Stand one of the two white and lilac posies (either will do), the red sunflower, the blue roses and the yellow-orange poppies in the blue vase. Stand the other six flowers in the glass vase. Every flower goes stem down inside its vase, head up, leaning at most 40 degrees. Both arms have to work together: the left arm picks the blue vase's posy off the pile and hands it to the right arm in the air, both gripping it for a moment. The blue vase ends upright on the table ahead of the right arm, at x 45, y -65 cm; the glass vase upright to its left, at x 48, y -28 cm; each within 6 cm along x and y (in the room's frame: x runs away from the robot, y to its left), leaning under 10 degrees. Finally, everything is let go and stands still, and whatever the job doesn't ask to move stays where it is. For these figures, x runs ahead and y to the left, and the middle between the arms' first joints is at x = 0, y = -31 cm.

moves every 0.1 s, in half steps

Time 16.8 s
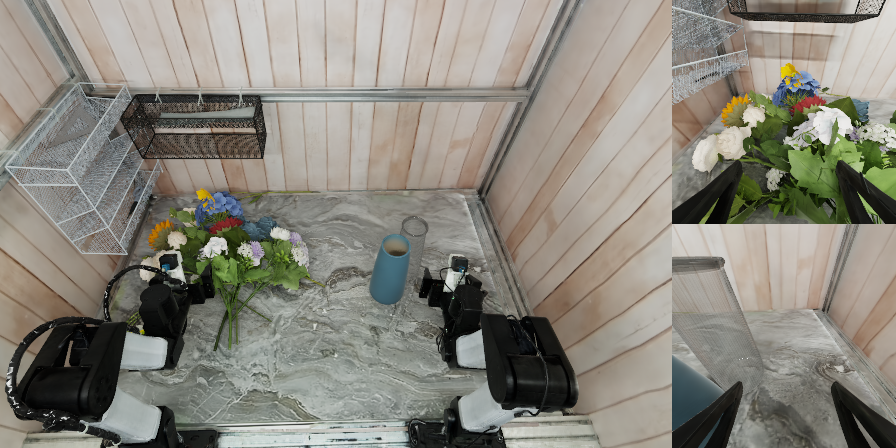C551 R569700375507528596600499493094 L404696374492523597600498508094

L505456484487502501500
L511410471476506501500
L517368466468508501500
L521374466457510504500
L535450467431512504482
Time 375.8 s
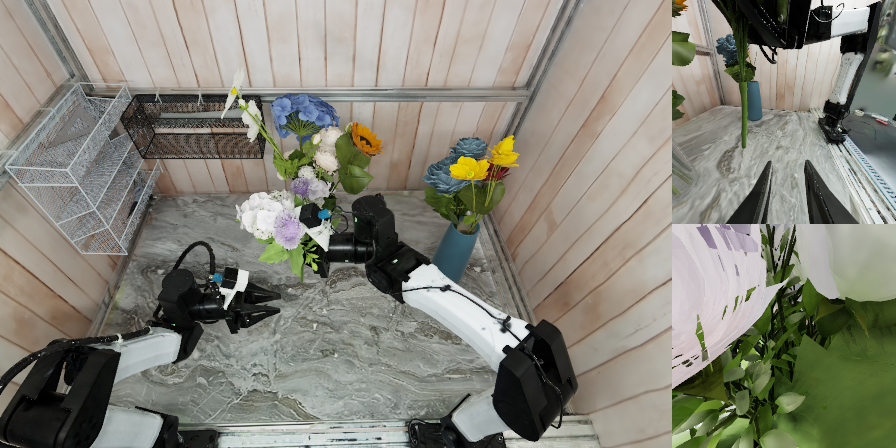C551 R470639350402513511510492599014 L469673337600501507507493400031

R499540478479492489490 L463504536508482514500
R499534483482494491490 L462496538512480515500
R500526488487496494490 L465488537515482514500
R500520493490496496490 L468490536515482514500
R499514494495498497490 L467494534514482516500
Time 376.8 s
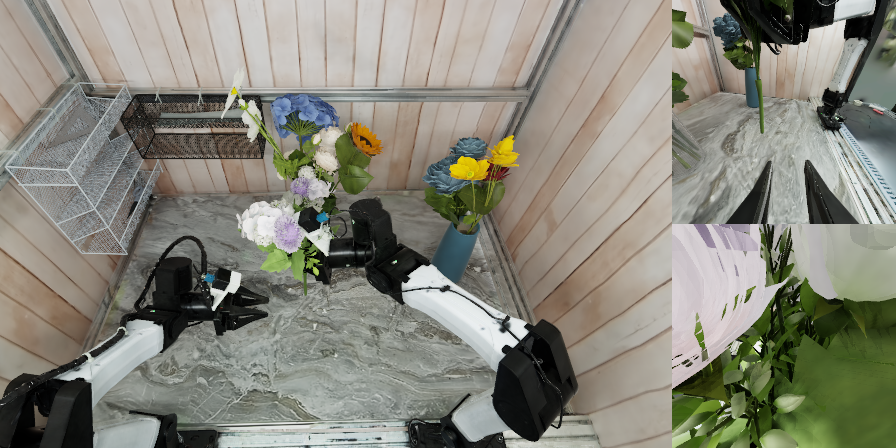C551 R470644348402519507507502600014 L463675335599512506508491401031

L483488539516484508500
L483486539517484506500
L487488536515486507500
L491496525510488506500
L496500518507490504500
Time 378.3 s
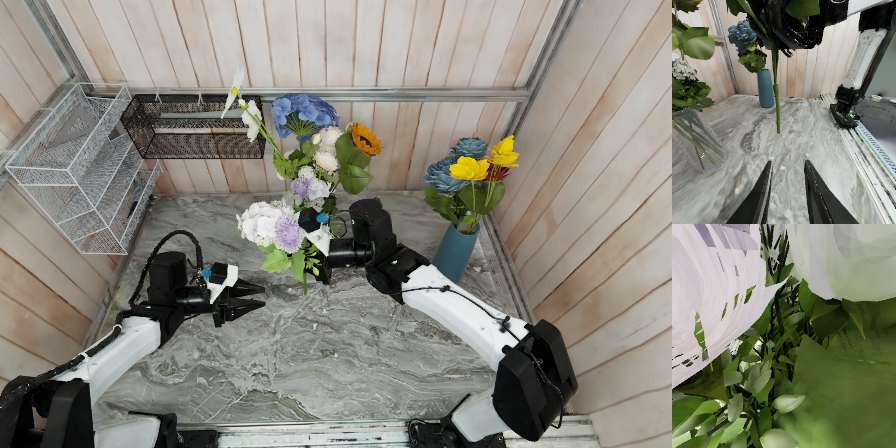C551 R470644348402519507507502600013 L460673341598514515515500401031

L500502496
hold
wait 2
R529496502501510503490
R559492504503522507490
R582486504504530509490
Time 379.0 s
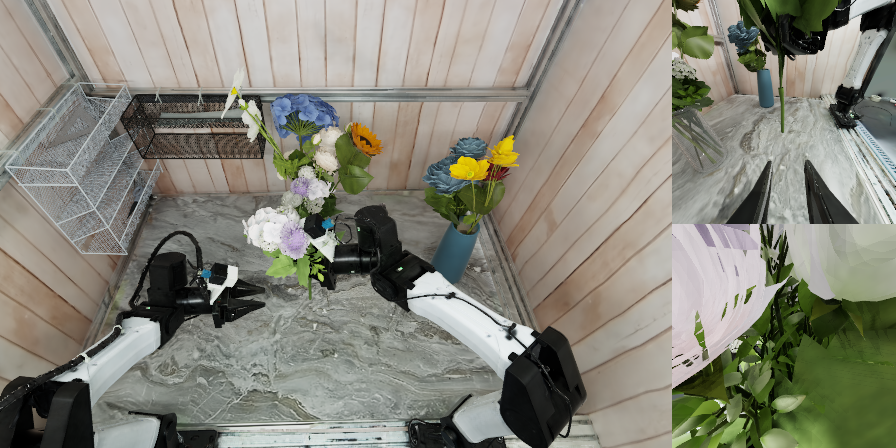C551 R475647346402519511511502599013 L460673341598514515515500401031

R594470512506536513490
R593466518507538516490
R590474518505538515490
R590480518501538513490
R592482520501538513490
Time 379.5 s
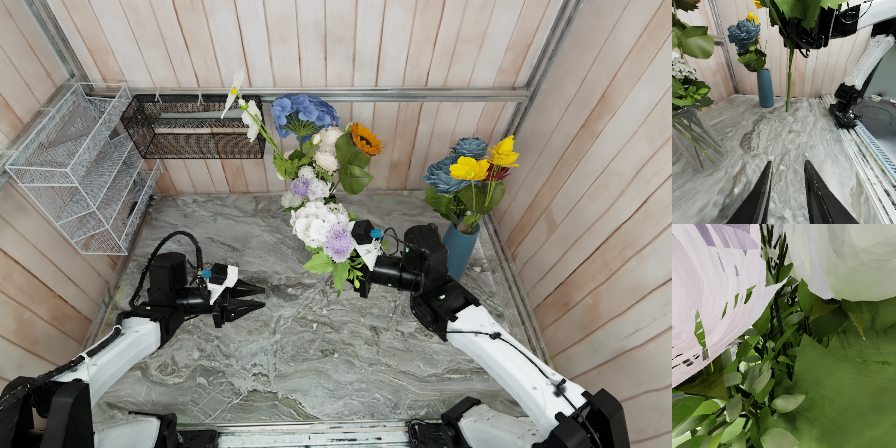C551 R493643347406511533533499594013 L460673341598514515515500401031

R593480518501536513490
R593482518500538514490
R592484515500538514490
R586486514499536513490
R588484515499538513490
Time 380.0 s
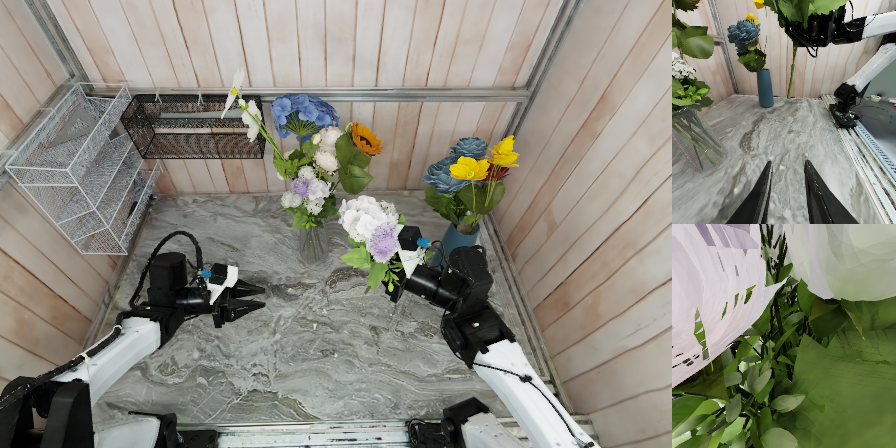C551 R510640348415504552552499585013 L460673340598514515515499401031

R591484517499538513490
R582490516497536512490
R582494516496538514490
R583494514495540516490
R573498515494534513490
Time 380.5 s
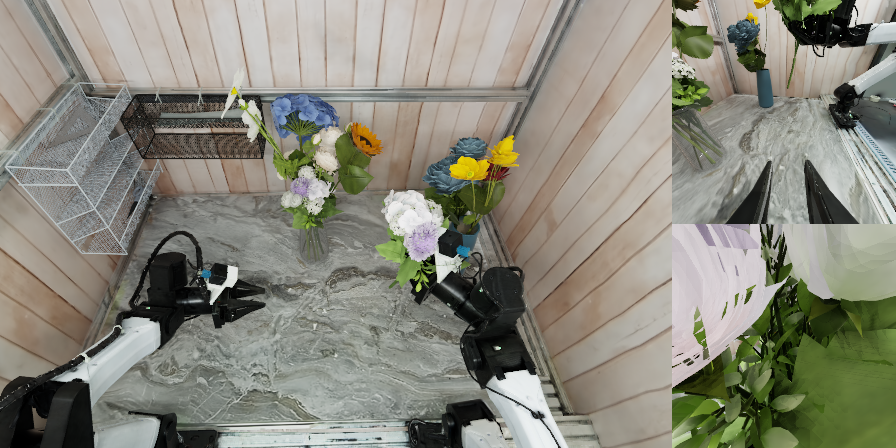C551 R528636349431495572572501569013 L460673340598514514515499401031

R578492515495538516490
R582494516494542517490
R566500515493534515490
R572500517492538516490
R583500519492542516490
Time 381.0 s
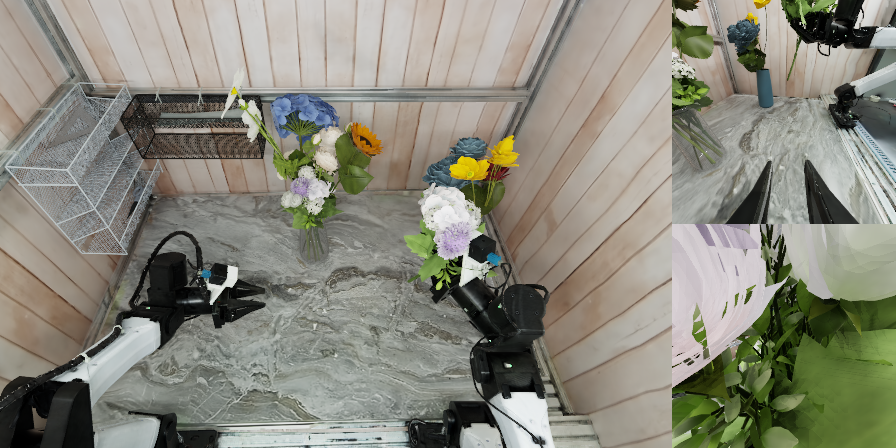C551 R539633349447488584584505554013 L460673340598514514515499401031

R570502516493536515490
R576500514494540517490
R583500514493542519490
R573500512494536517490
R579496514494540517490
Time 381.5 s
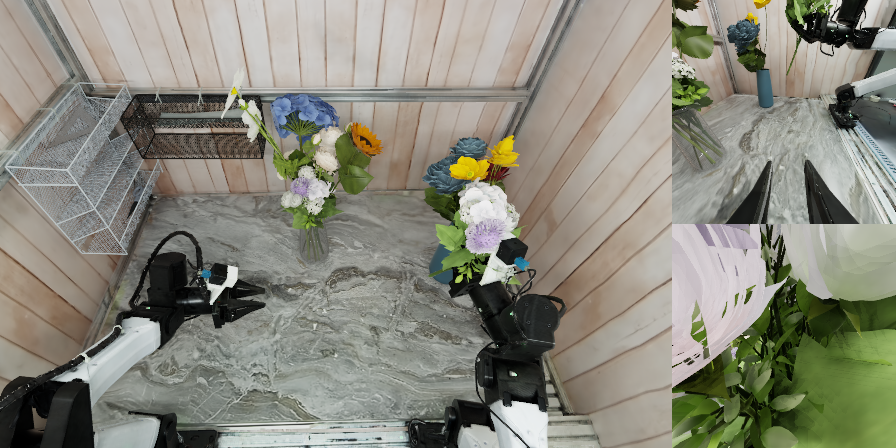C551 R553631350469484594594511533013 L460673340598514514515499401031

R583494514496544518490
R573496512497536517490
R579486517499540516490
R585480522503544518490
R570480520502536515490
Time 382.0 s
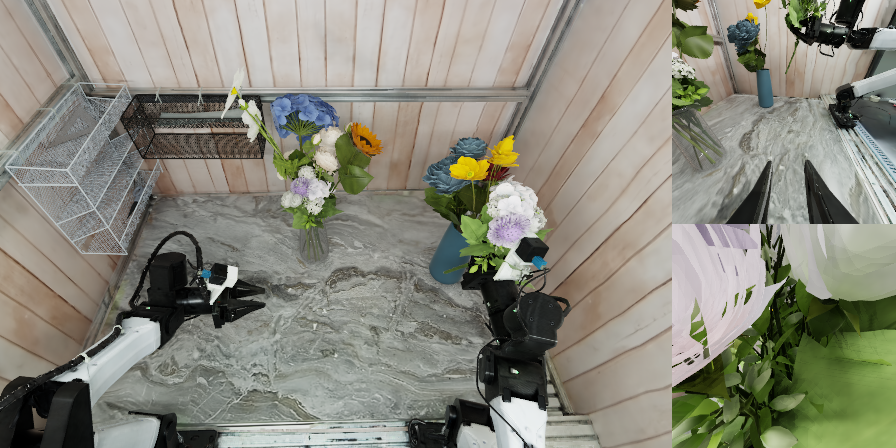C551 R565631353491486599597519512013 L460673340598514514515499401031

R576466526507540516490
R584448529514546516490
R573442522516540512490
R573440527518540513490
R570440525518540513490
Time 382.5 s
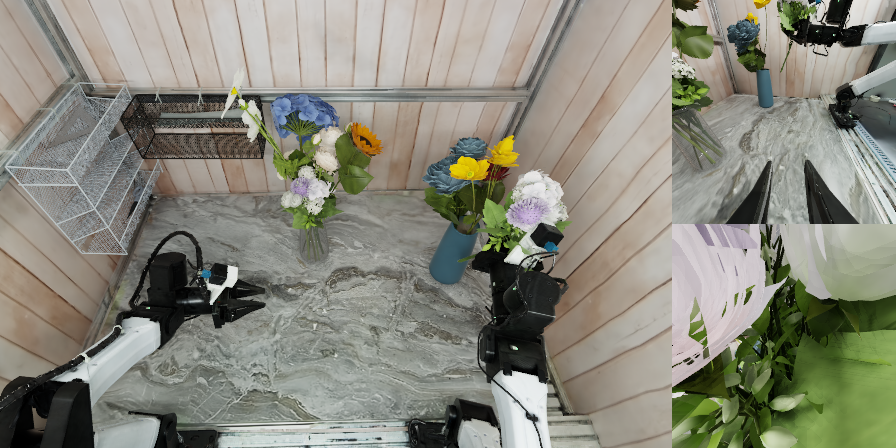C551 R578632361516489598595528488013 L460673340598514514515499401031

R567436525519538512490
R551438513518530509490
R543446510516526508490
R538448507516524508490
R537446509517522506490
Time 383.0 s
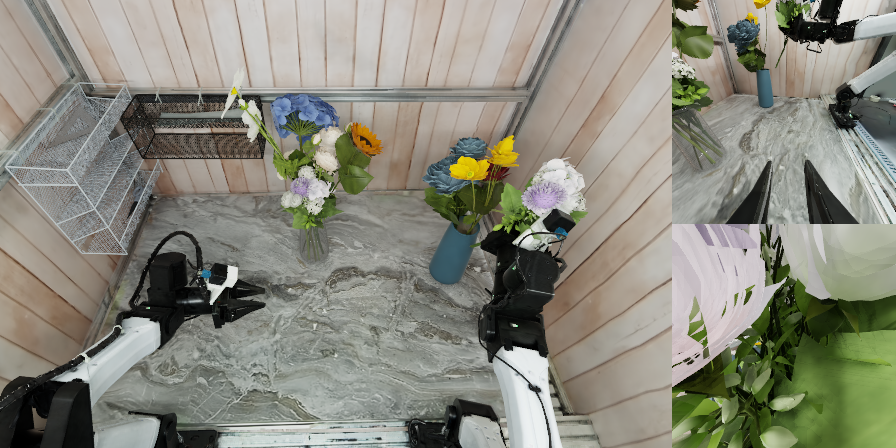C551 R586629366532488594591532473013 L460673340598514514515499401031

R535452508517520506490
R529456506516516505490
R526454504516514505490
R525454506514514504490
R523454505514514504490
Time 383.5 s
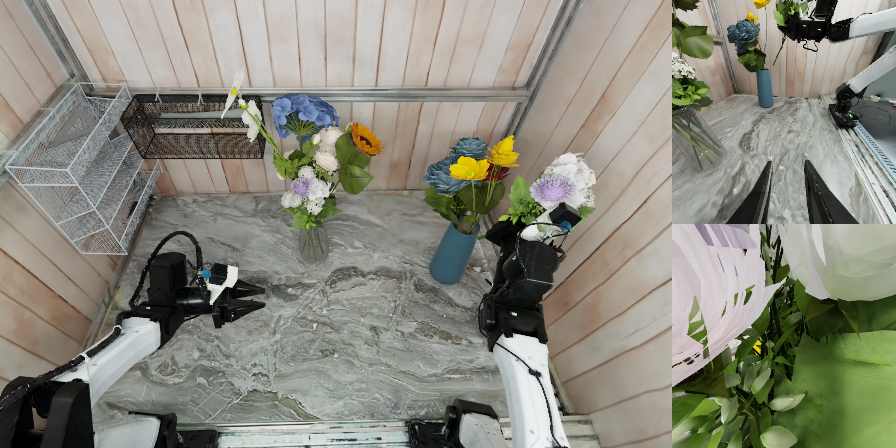C551 R590627368539487591588534467013 L460673340598514514515499401031

R523458505514512504490
R516462501512510503490
R513464499512508503490
R509464496512506503490
R508464498511504502490
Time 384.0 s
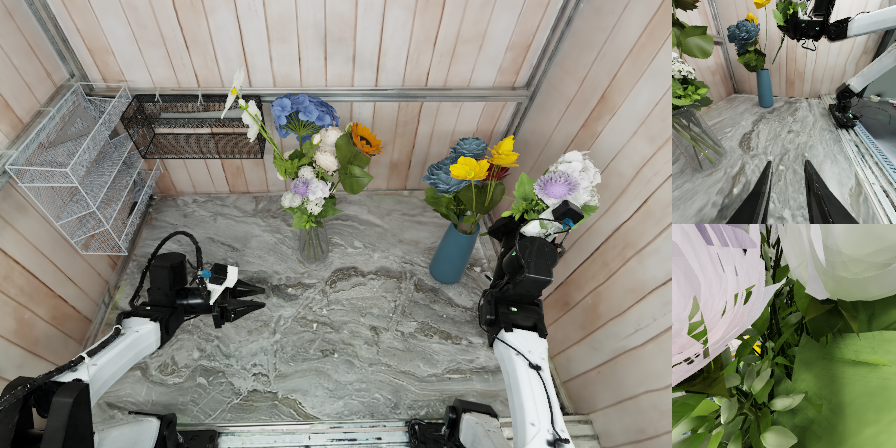C551 R592626369543486589586536464013 L460673340598514514515499401031

R507466497511504502490
R506466499511502502490
R506474499509502501490
R503484499
R503494499
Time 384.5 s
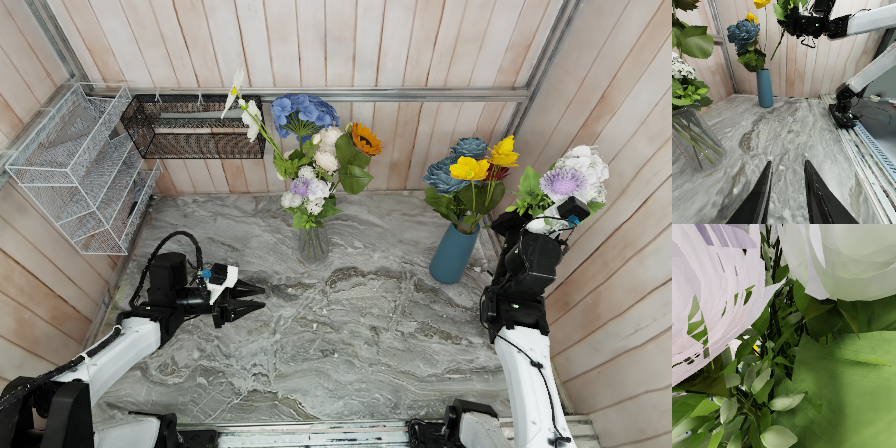C551 R592622369544483588586538465013 L460673340598514514515499401031

hold
hold
hold
R495522508504502500507
R489542517508502503500
R487566525508502503500
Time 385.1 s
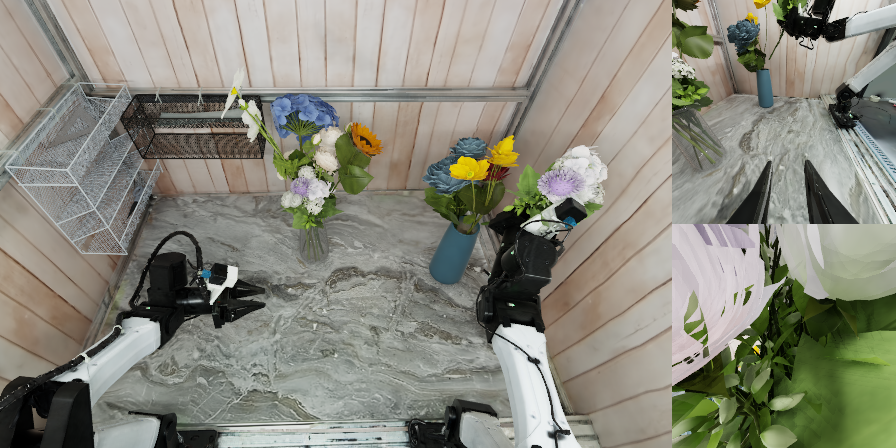C551 R591624371545480587585539466013 L460673340598514514515499401031

R485582528506502501500
R486574526506504499500
R485562524507504497500
R488554523505504496500
R488554523503502495500
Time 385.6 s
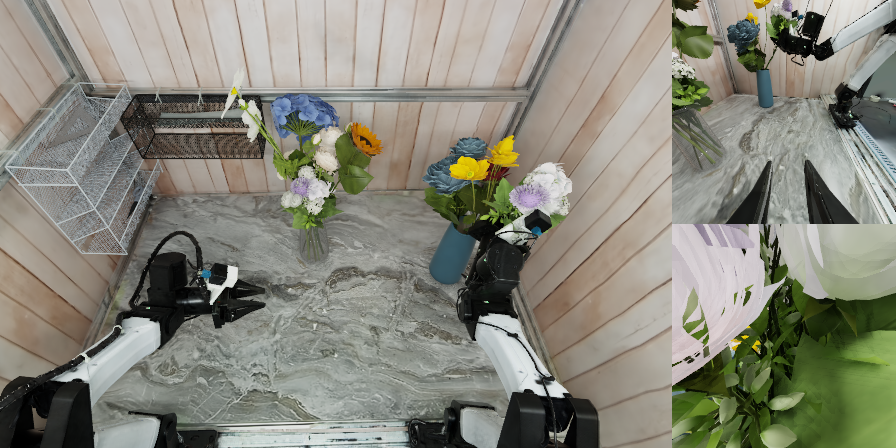C551 R588638378545479587585540466014 L460673340598514514515499401031

R488560523500502493500
R487564525497500493500
R486566526495500492500
R486564526493500493500
R489546514494500494500
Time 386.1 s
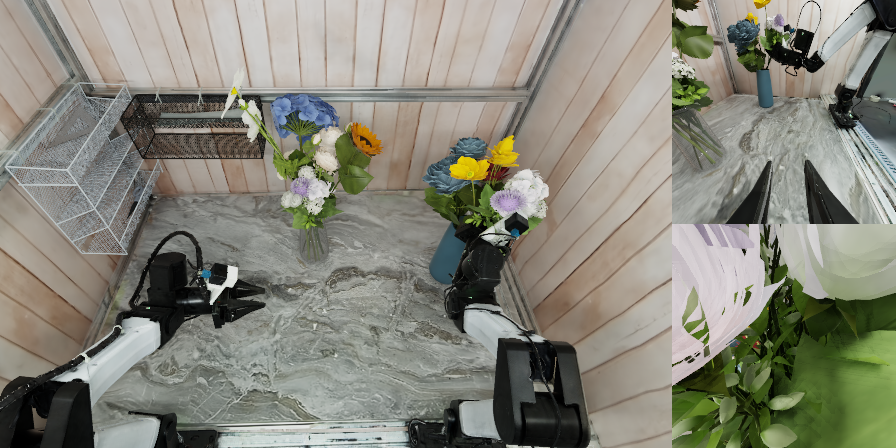C551 R586650385544480587586538465014 L460673340598514514515499401031

R489544510491500492500
R490542508491500492500
R490552513488498493500
R491548511487498494500
R489542507487496494500
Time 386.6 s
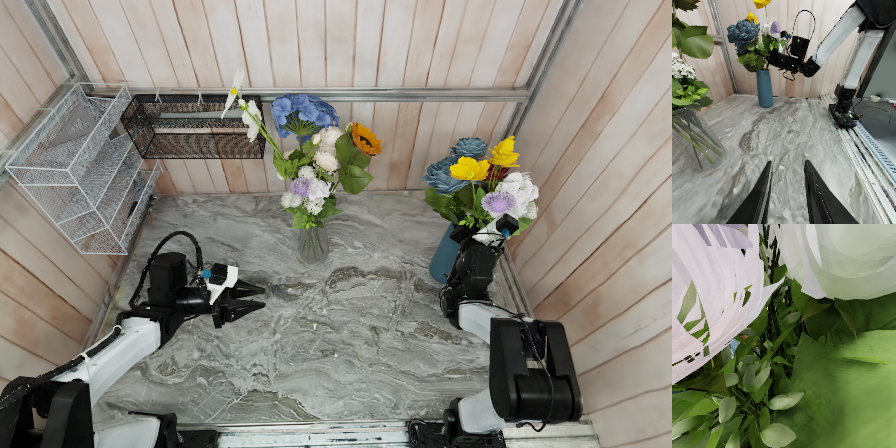C551 R585655388545482588586535463014 L460673340598514514515499401031

R487536506489496495500
R489538507487496494500
R487542509486494496500
R489538507486494496500
R489536507487494494500
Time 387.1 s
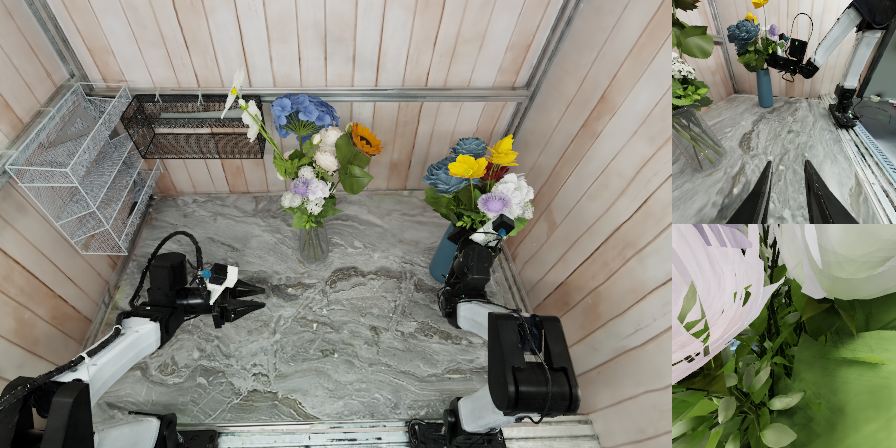C551 R585658389544484588587533463014 L460673340598514514515499401031

R487538509487494494500
R489534507487494494500
R488526504489494495500
R489520503490494496500
R489520503490494496500
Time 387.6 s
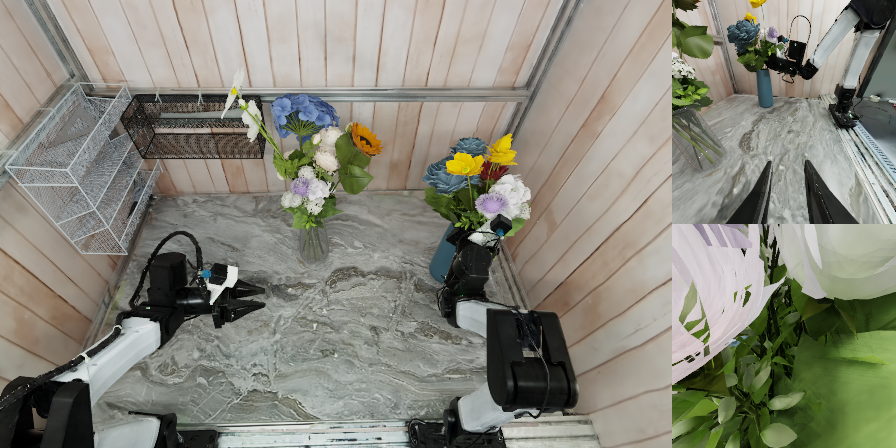C551 R584660390544486589587532462014 L460673340598514514515499401031

R489520503490494496500
R489520503490494496500
R490518501492496497500
R493518500492496497500
R496516500494498499500
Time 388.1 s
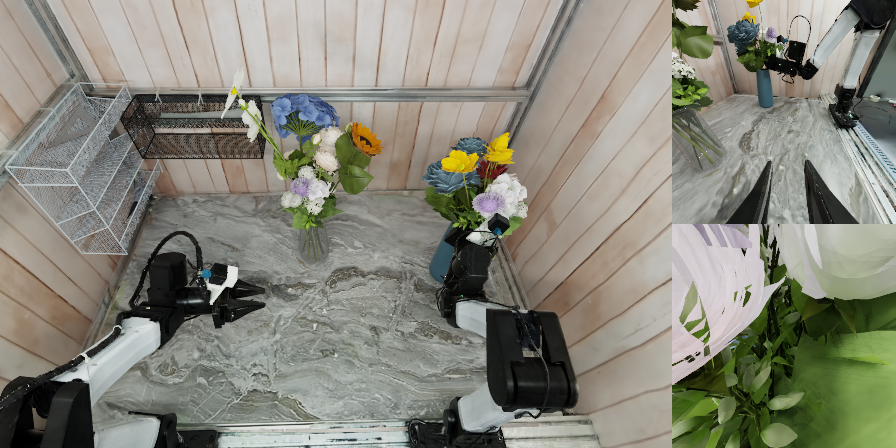C551 R583660391542487590588531463014 L460673340598514514515499401031

R499514497
R501510498
R502508497
R502504497
R502504497
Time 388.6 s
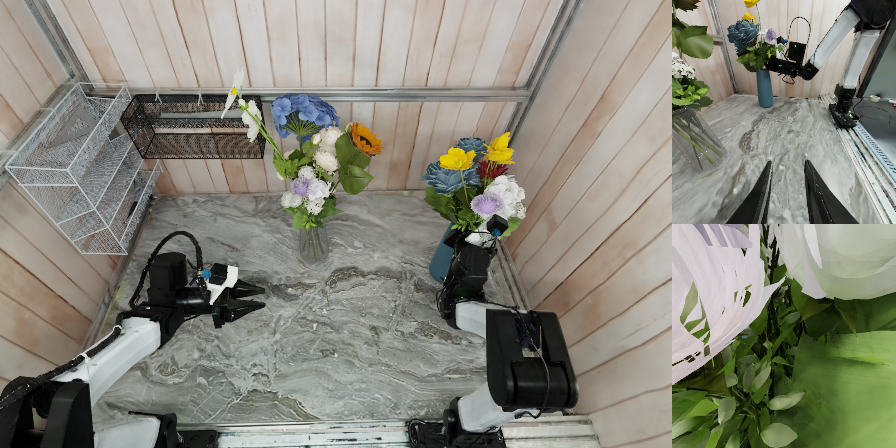C551 R583662390541488590588529464014 L460673340598514514515499401031

hold
hold
hold
R503502499500502500517
R503502499500502500517
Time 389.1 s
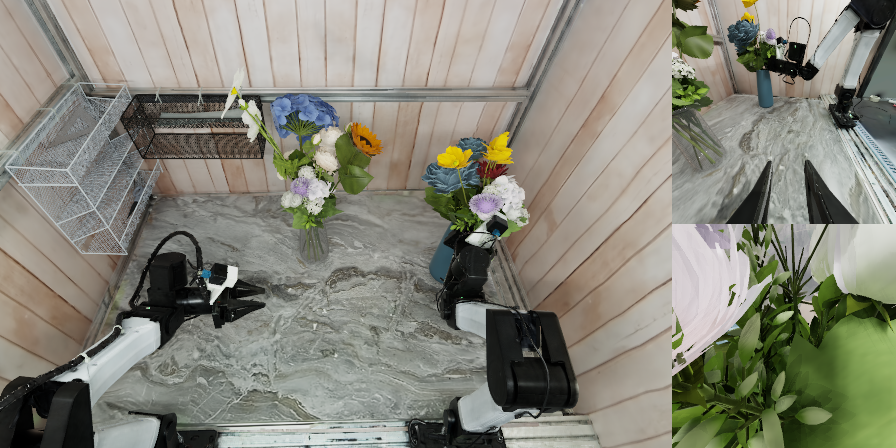C551 R583662390541489590588529463025 L460673340598514514515499401031

R502498501500500500510
R500496500
R499496502
R500496500
R496496500502500501513
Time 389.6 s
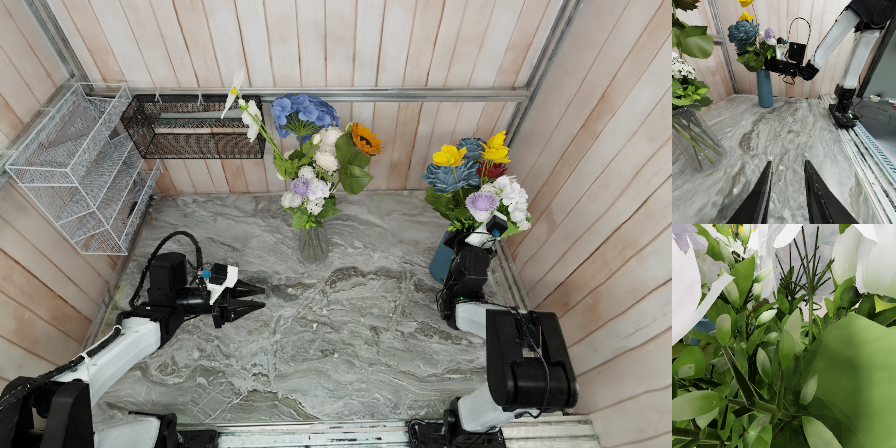C551 R583663390541489590588529463033 L460673340598514514515499401031

R489496498502500501513
R483496497502500501520
R480496494502500501514
R480494494503500499515
R484492492503502499508
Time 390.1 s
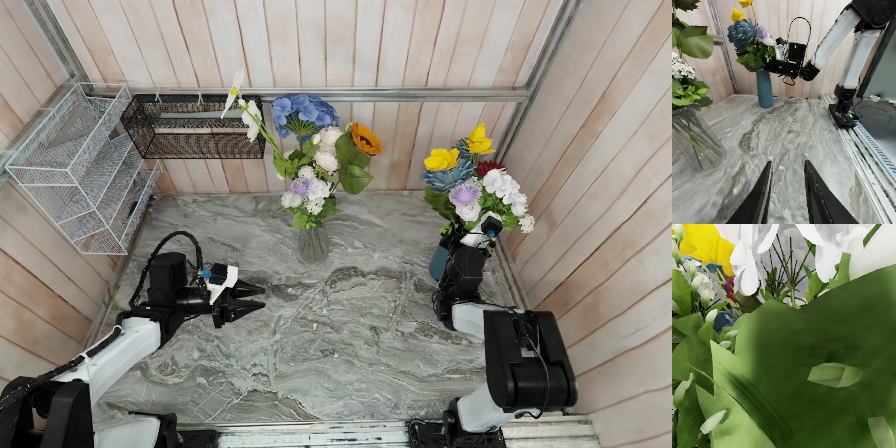C551 R580663390541490590588529463060 L460673340598514514515499401031

R481490493503500499505
R478490493
R483490494504500500530
R490490494504500500530
R493490496504500500515
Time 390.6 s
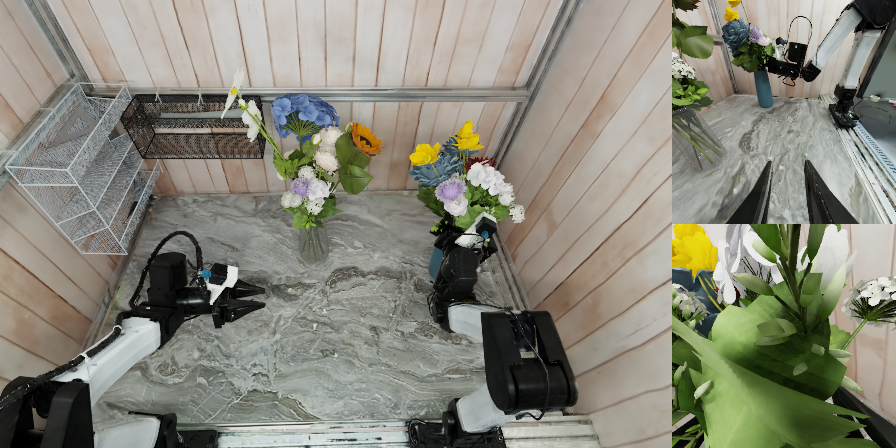C551 R578664389542490590588529462093 L460673340598514514515499401031

R495488497
R498488496
R497488498
R494498494501500491500
R494510491496500483500
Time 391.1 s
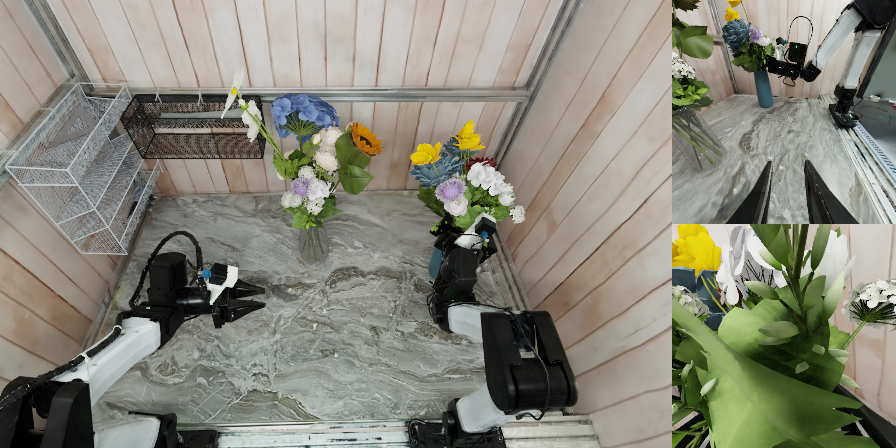C551 R577664389542490590588527462093 L460673340598514514515499401031

R493520489493502477500
R494528491491502473500
R495524497491502480500
R496530500491502480500
R496528500490502482500
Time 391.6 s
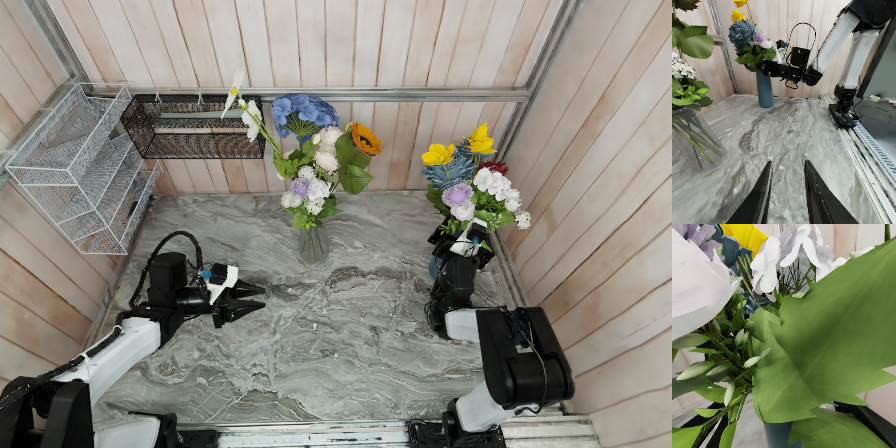C551 R576667387541488590591514460093 L460673340598514514515499401031

R499528497493504481500
R501518498494502487500
R501516498496502488500
R501516498496502488500
R501520498495504485500
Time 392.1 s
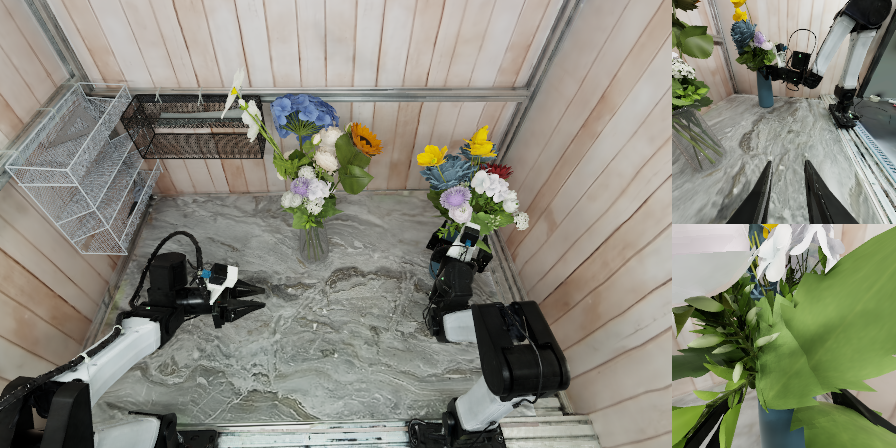C551 R576670386541488591591504459093 L460673340598514514515499401031

R501524498494504487500
R501516498496502491500
R503508499499502494500
R504504500
R503506502
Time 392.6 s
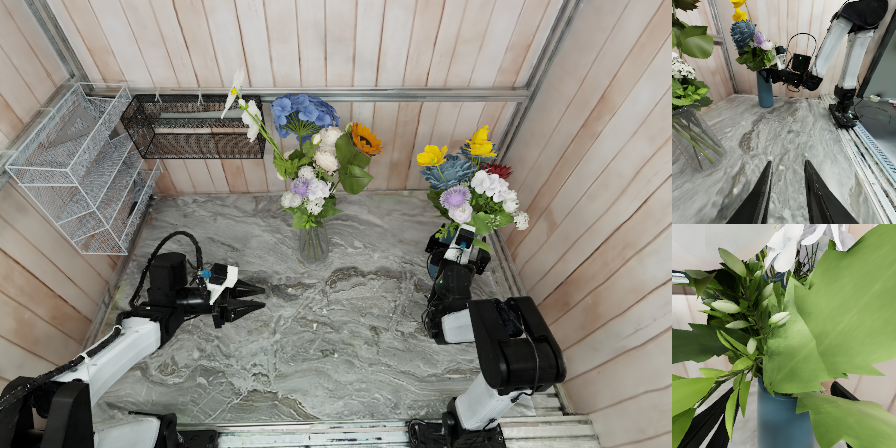C551 R575671385540488591591499459093 L460673340598514514515499401031

R503508502
R503508502
R503508502
R503504502
hold
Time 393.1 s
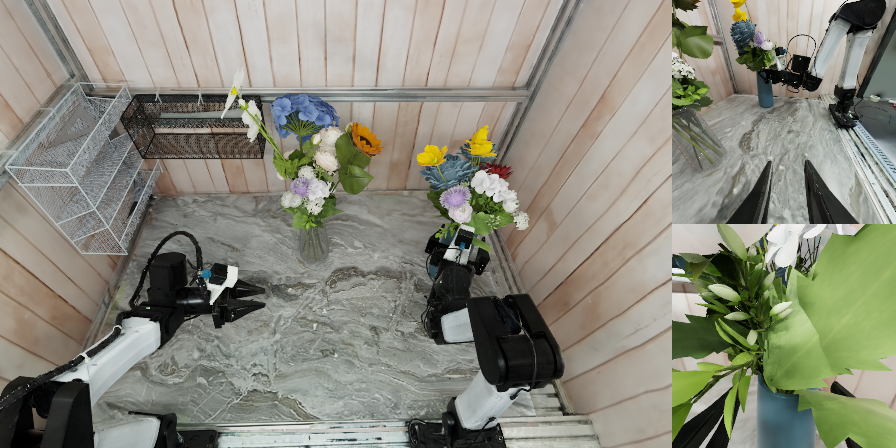C551 R575672386540488591591499459093 L460673340598514514515499401031

hold
hold
R490500475
R478500448
R470498427
R468480419506502501500
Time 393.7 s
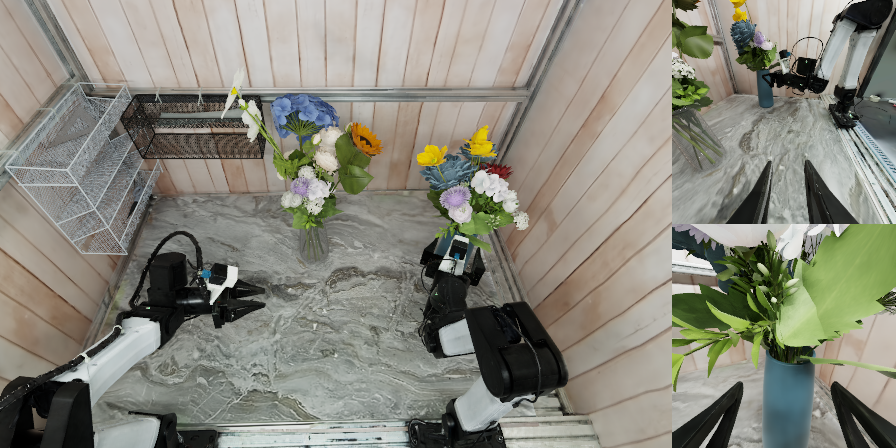C551 R571675378539491592592497461093 L460673340598514514515499401031

R476474421508504503500
R481478422506504501500
R488480429499494502500
R494482435494486501500
R497486444488474500500
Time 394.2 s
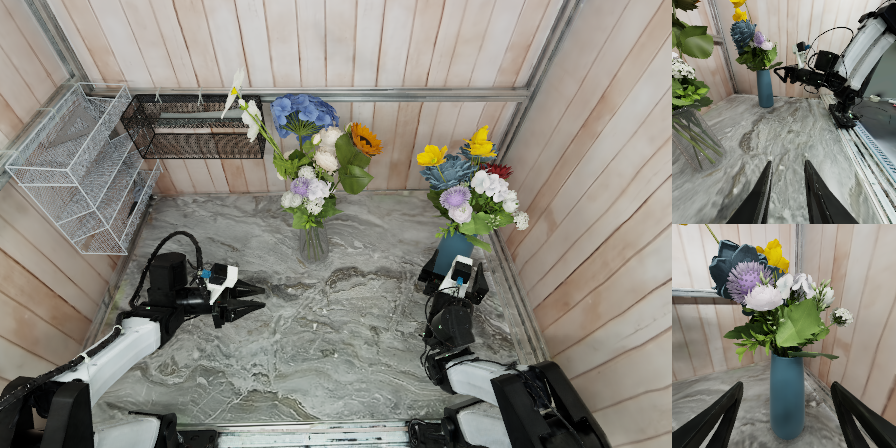C551 R566668364536485592593501464093 L460673340598514514515499401031

R492504457479462499500
R486534482472468496500
R474552489463462496500
R470562495458460495500
R477548488464462497500
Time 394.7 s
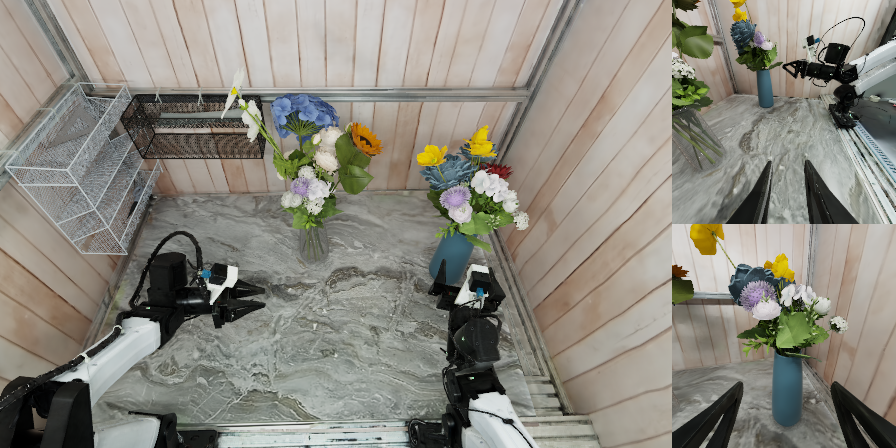C551 R568663355520488597598499480093 L460673340598514514515499401031

R476524490476470501500
R471518494479470503500
R475520494479472503500
R485506486486474503500
R483496485490474505500
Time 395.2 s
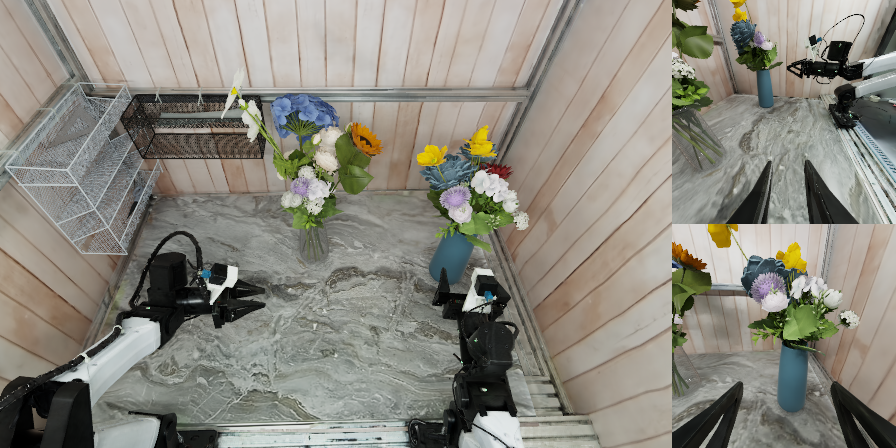C551 R568665353508496600600498492093 L460673340598514514515499401030

R481494486490474505500
R479494485490474505500
R480494487492480505500
R479494492495484504500
R482496496495488504500
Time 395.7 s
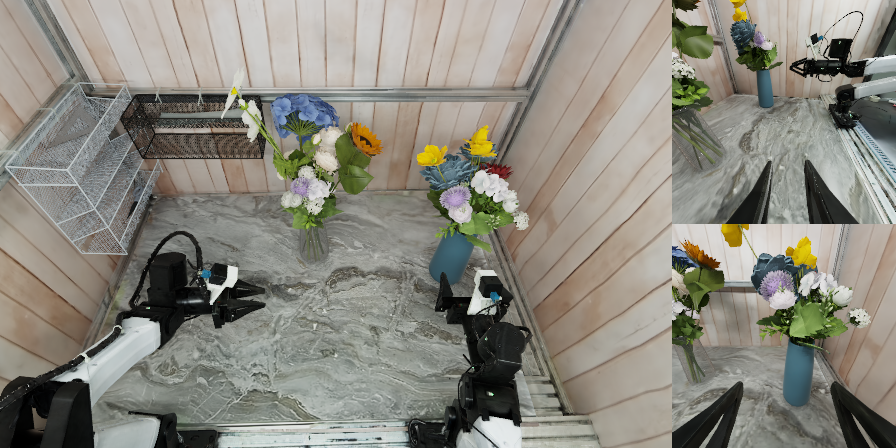C551 R567664351500500600600498500093 L460673340598514514515499401030

R488492497498492503500
R490488496501494503500
R493488496
R495488497
R498492496
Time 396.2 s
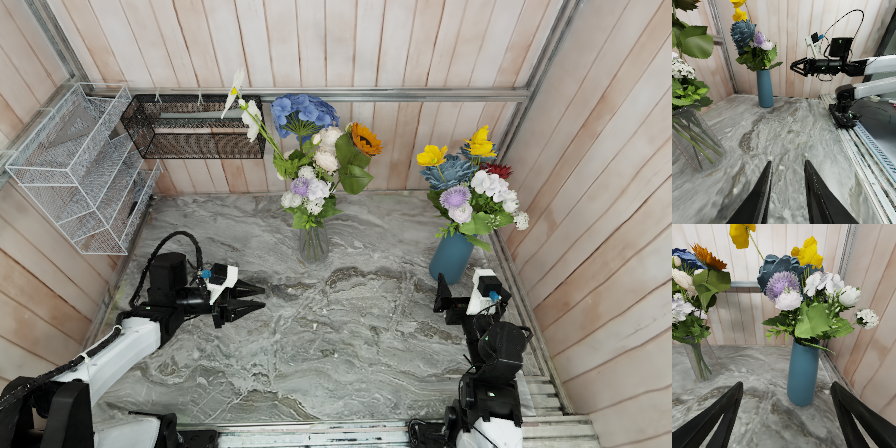C551 R565664351496500600600499504093 L460673340598514514515499401030

R501496498
hold
hold
hold
hold
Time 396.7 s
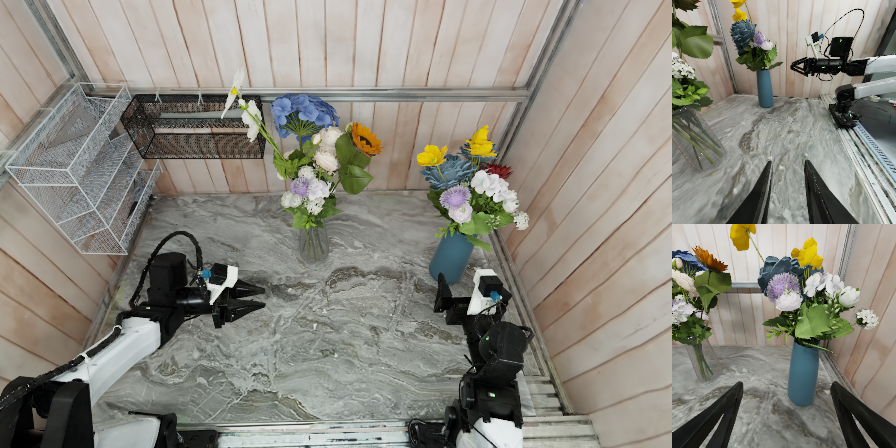C551 R565664351496500600600500504093 L460673340598514514515499401030

hold
hold
hold
hold
hold
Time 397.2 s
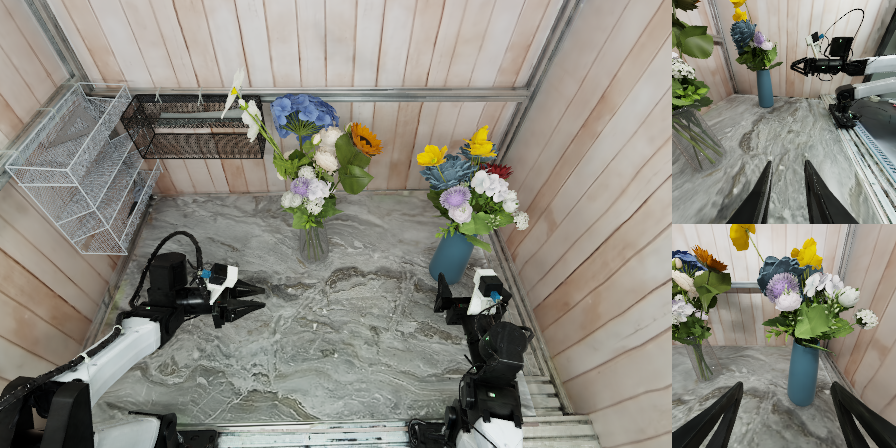C551 R565664351496500600600500504093 L460673340598514514515499401030

hold
hold
hold
hold
hold
